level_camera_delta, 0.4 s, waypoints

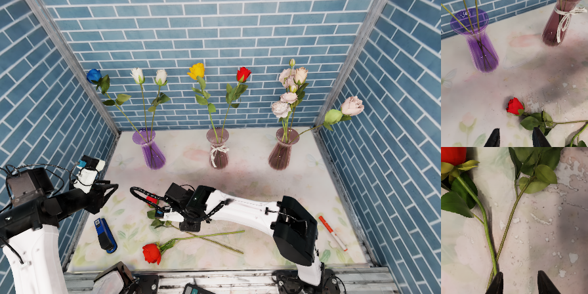R -137 739 250, -31 94 10, 1 -10 99, 29. L -353 546 293, 33 62 71, 91 0 -42, 29. Camera 846, -1 78 63, 100 2 0

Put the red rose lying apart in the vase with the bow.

R490517473492495487499 L500500500500500500499
